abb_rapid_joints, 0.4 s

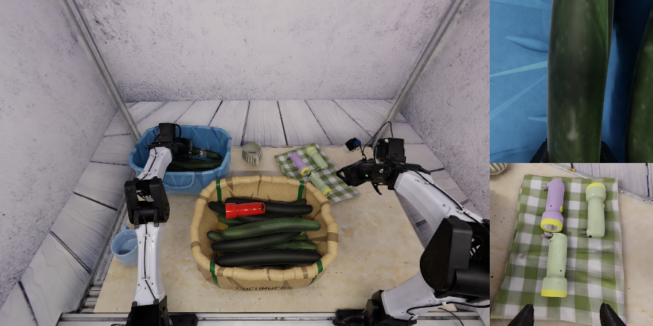R joints -9 93 71 -29 -23 -26, 436 -312 174, 65 27 -71, 40 -92 2, 48. L joints 4 153 138 -33 20 103, 664 293 71, 66 -30 -69, -68 17 -72, 31. Camera -70 61 803, 66 -1 -75, -3 -100 -1
T_ROB_R: MoveAbsJ [-8.8,92.8,70.9,-29.4,-23.0,-25.7], vmax, fine, tool0;
T_ROB_R: g_MoveTo 48.0;
T_ROB_L: MoveAbsJ [4.0,152.6,137.7,-32.8,19.8,103.0], vmax, fine, tool0;
T_ROB_L: g_MoveTo 30.6;

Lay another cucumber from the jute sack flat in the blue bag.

T_ROB_L: MoveAbsJ [3.1,153.8,138.5,-35.4,19.9,103.5], vmax, fine, tool0;
T_ROB_L: g_MoveTo 45.6;
